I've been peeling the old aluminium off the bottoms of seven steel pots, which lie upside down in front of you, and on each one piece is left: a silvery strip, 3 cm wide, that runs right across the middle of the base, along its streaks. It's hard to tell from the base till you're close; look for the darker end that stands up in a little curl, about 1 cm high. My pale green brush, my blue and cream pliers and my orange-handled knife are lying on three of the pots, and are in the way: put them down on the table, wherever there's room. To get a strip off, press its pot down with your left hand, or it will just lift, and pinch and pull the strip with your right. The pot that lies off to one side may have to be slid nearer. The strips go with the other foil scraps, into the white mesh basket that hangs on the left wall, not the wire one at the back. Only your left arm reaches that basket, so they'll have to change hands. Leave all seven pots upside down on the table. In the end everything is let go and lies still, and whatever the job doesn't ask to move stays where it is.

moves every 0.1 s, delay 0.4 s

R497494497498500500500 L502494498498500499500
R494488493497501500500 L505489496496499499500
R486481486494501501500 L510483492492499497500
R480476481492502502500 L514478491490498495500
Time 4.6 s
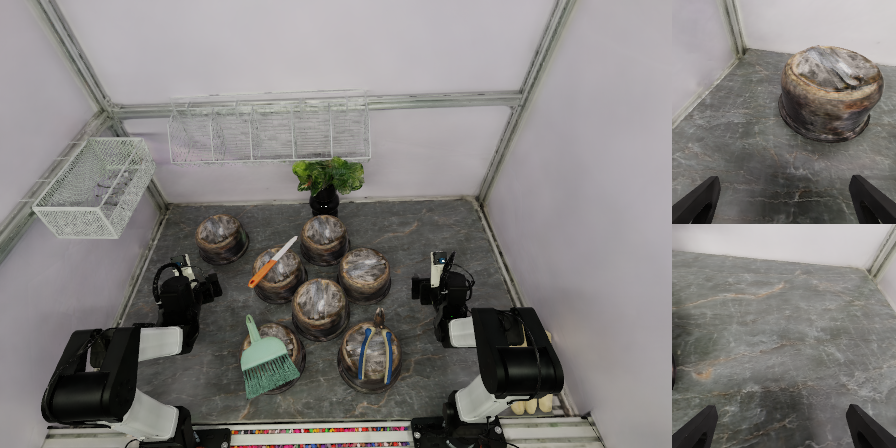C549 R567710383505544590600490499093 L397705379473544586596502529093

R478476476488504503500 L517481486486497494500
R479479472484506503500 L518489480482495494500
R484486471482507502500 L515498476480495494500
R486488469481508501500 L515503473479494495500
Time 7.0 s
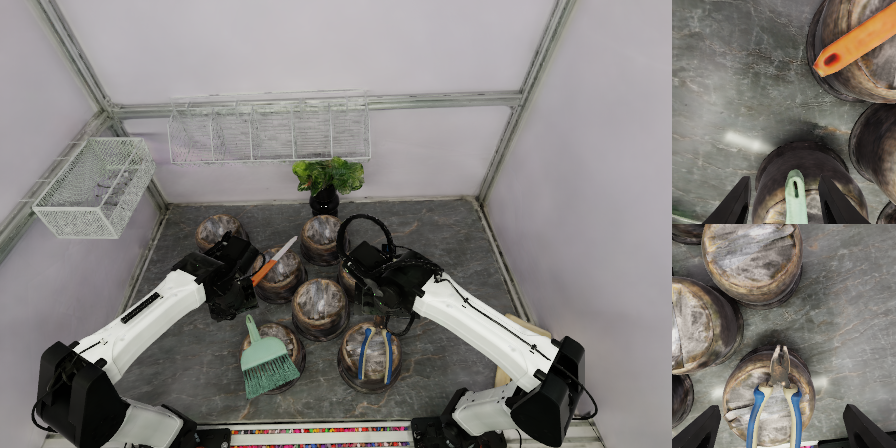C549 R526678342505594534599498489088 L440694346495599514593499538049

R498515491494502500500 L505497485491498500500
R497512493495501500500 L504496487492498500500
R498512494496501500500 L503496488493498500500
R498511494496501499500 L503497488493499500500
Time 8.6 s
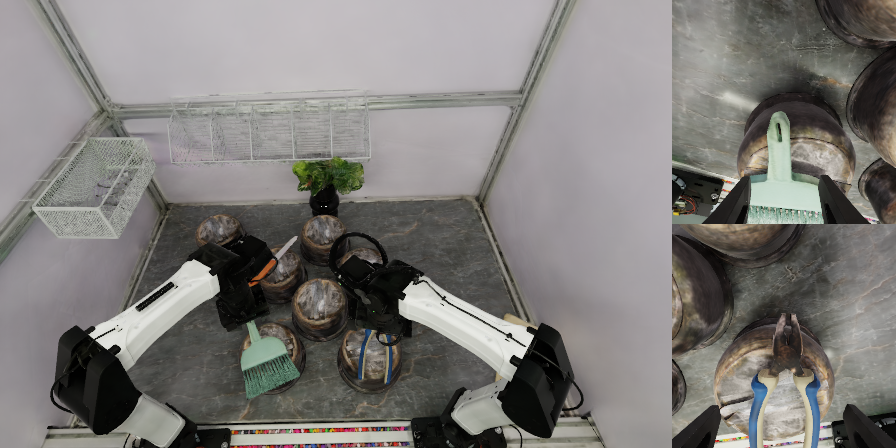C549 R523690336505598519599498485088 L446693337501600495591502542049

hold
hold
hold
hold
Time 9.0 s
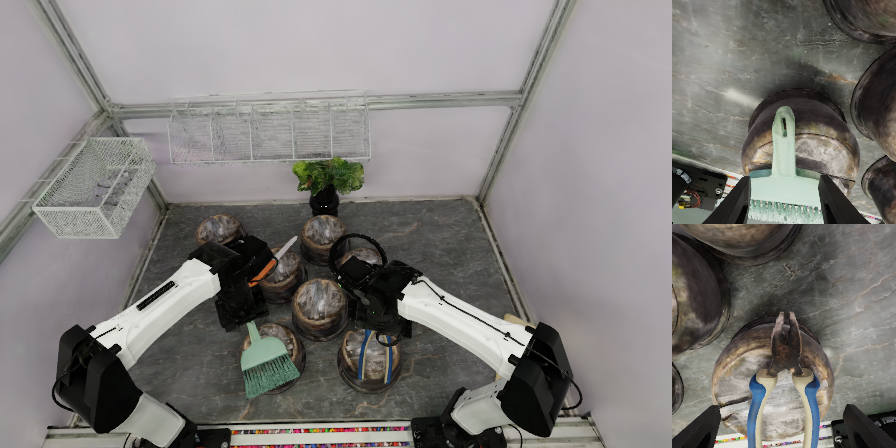C549 R523690336506598518599497485088 L446693336500600493591503542049

R499500496500501500500 L502509498501498500500
R498501492500502499500 L503517496501496500500
R498502490 L504525493501494500500
R499503491 L503528492501493500500
R502508495 L503522497503494499500
R502513498 L502515501504496498500
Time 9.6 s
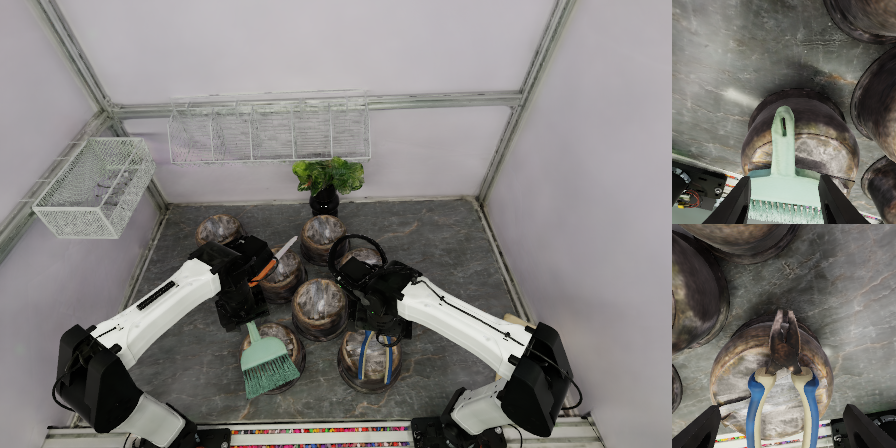C549 R523690335506598518599497485088 L447694336500600493590503543049

R502517500 L502510504504498498500
R499516503503502502500 L501509503504499498500
R496510505504501503500 L500507502503499499500
R495507506504501504500 L498508500
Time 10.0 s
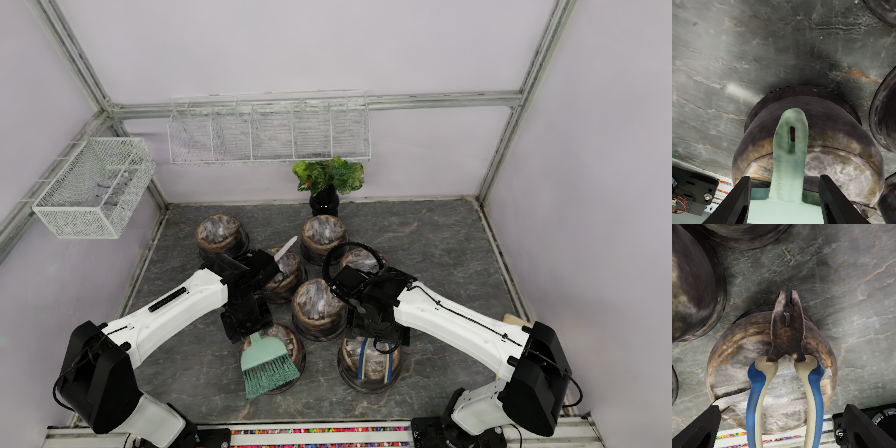C549 R523693332509598516599494484088 L447702333499600491588506547049

R495505506504501504500 L498507500
R496503505504501503500 L498507499
R497503505503500503500 L497507497
R497504505503500502500 L496508496500500501500
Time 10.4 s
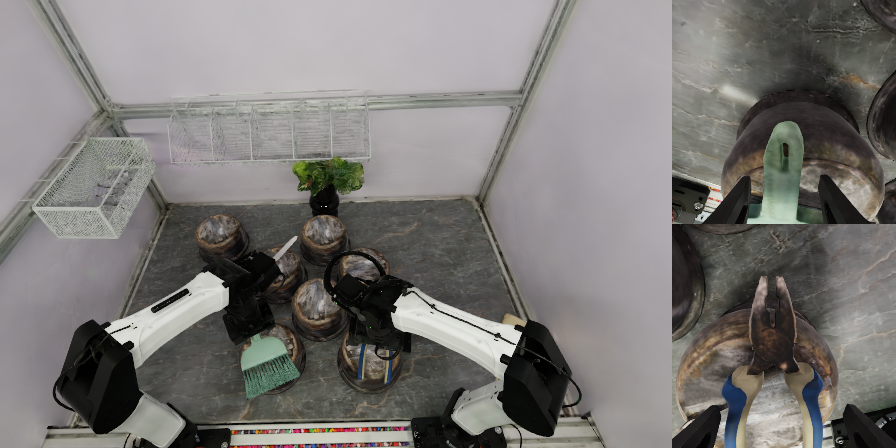C549 R524698331510598515598493483088 L448704334500600493588504548049

R498503504503500502500 L496508496
R498503504503500502500 L496509496
R498503504 L496510495498500502500
R498503503 L496510495
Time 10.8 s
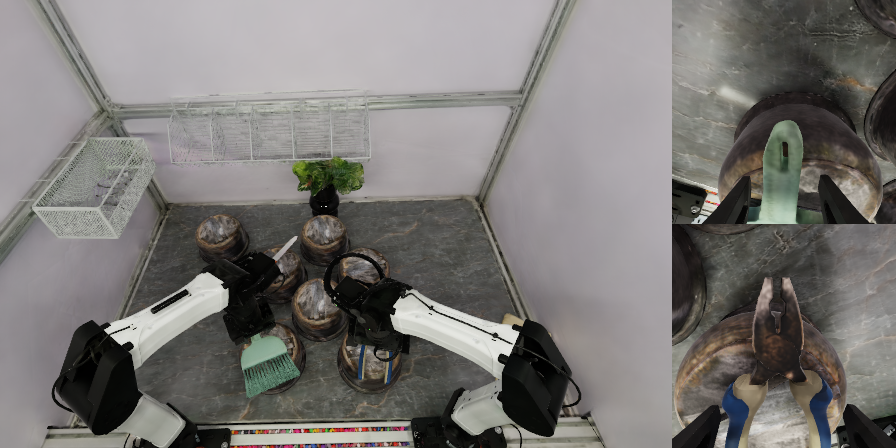C549 R524700331509598516598494483088 L448704334500600494588503548049

R499502503502500501500 L496510495
R499503503 L496510495
R499503502 L496510495
R499503502 L496509495
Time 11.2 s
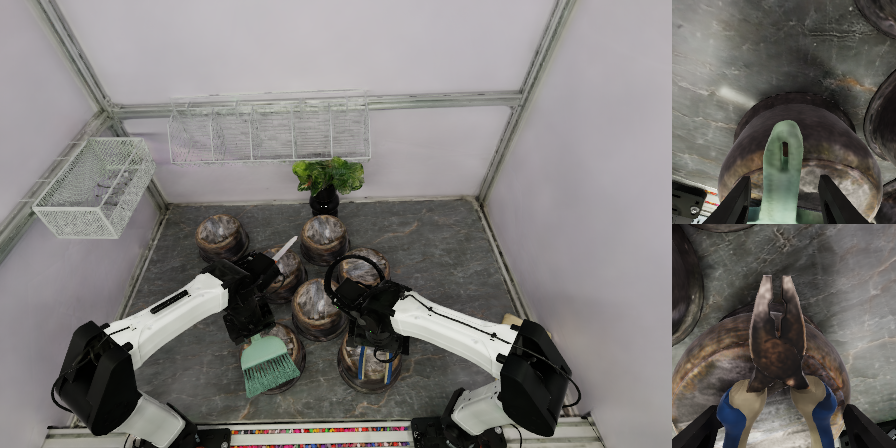C549 R524701331509598516598494483088 L448704334500600494588503548049

R499503502 L496509495
R499503502501500501460 L496509495498500501460
R499503502501500501460 L496509495498500501460
R501502502500500500460 L493509493497500503471
R501502500499500500460 L495509495498499502478
R501502500499500500460 L495509495498499502478
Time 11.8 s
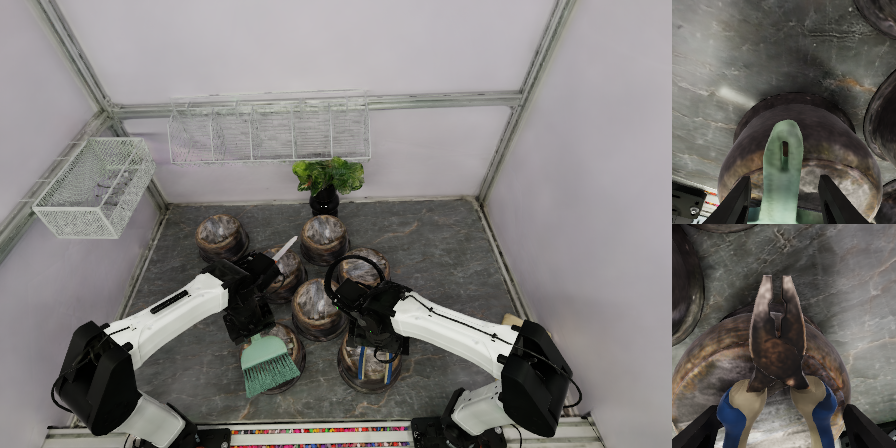C549 R523702332508598517598495483070 L449704335501600495588501548030

R501502500499500500460 L495509496498499502478
R501502499 L495509496498499503490
R500502499 L495509496497499503490
R500502499 L495509496497499503490
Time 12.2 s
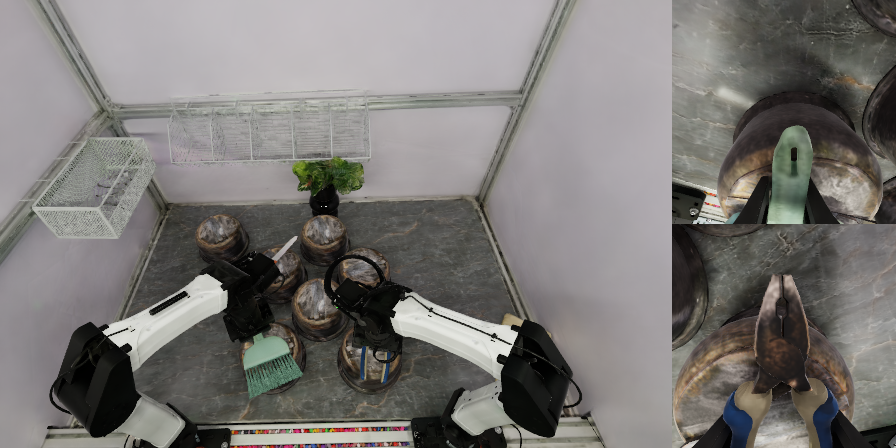C549 R523702332508598518598495483063 L448704334501600495588501547023

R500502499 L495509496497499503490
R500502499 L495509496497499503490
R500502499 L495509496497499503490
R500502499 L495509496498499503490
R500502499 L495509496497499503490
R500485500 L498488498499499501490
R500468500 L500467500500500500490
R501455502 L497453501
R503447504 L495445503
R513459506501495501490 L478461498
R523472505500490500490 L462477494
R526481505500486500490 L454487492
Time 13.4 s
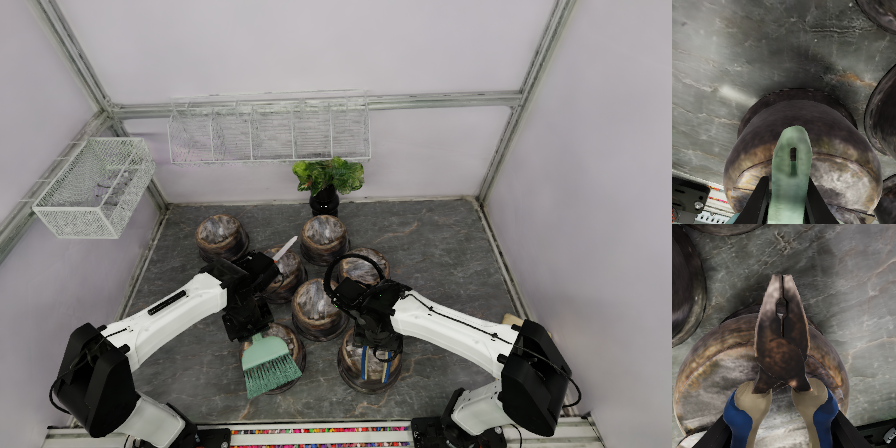C549 R523697332509598516598494483063 L449698335501600495588501547023

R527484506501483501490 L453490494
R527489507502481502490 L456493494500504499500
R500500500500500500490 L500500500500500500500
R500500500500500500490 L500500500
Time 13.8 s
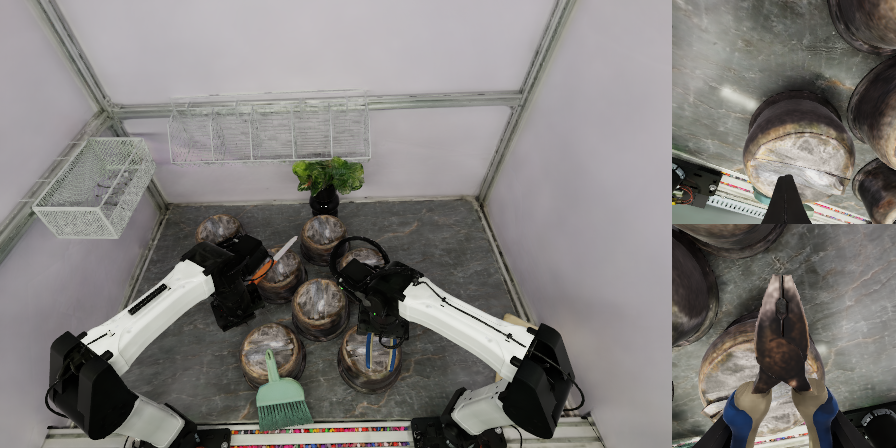C549 R527690335508598517599494485063 L443690336501600495587501549000

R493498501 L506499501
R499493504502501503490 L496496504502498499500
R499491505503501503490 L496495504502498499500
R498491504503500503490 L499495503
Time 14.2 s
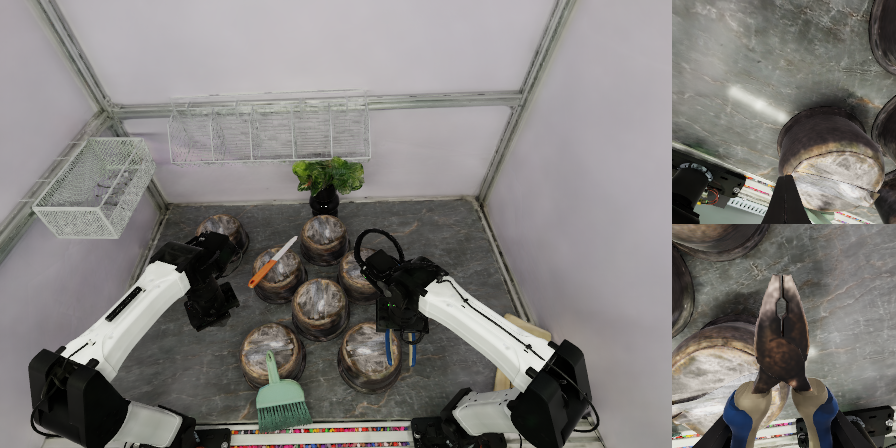C549 R533690335510598514599491494063 L434691335499600492587504549000

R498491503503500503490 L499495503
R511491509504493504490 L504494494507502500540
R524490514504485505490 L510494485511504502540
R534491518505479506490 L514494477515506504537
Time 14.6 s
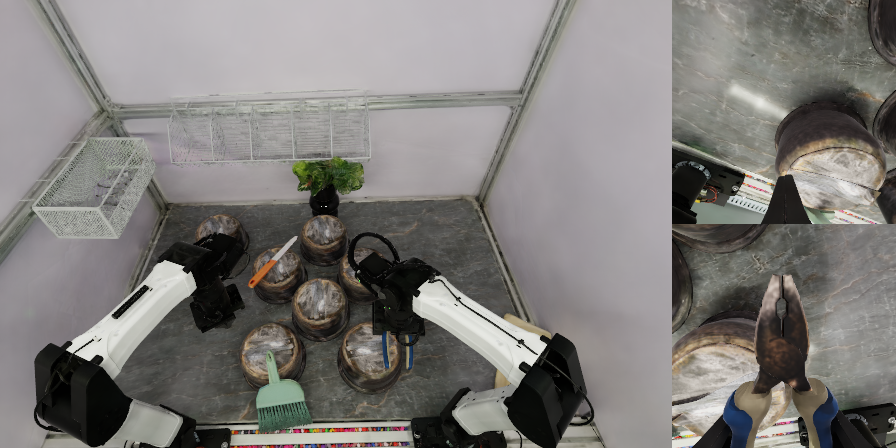C549 R534691335510599514599491493063 L434691335500600492586504550000

R535492517504473505490 L517493474517506504513
R528498516504468505490 L515494477518504505507
R522503516505465506490 L513495480518502505500
R514513514505470505490 L513496480518502505500
R508518513505476505490 L513496481519501505500
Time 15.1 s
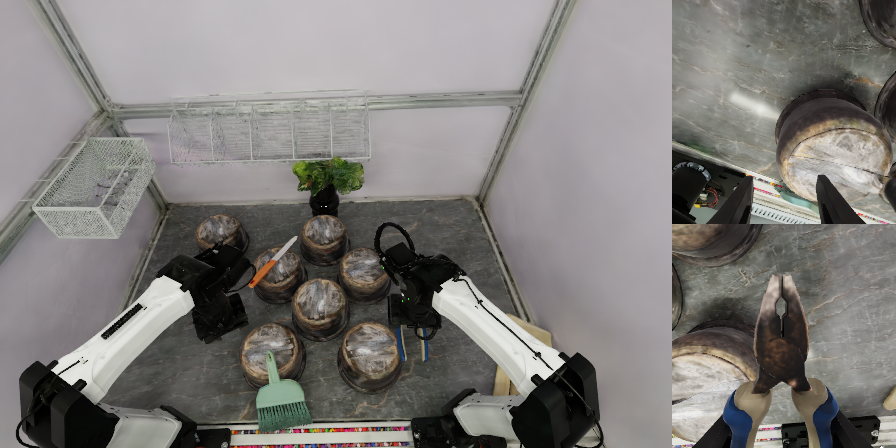C549 R545689340504599516600496501063 L438690327497600502590502543051

R500527512505483504490 L513496482519500505500
R496532511506488504490 L513495484519499504500
R494523512506493504490 L506496492515497502500
R493524513507495504490 L505498495514497503500
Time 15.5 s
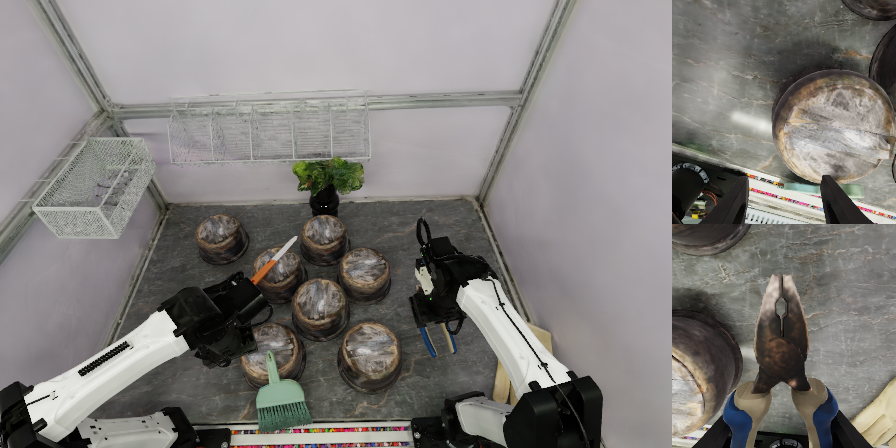C549 R554693343499599516598498521063 L443689319493599515594501535052

R493526516507497504490 L507500496515498504500
R494524513506498503490 L507501496513499504500
R494523512505499503490 L512505497514501505500
R494518514506499503490 L514506500515500504500
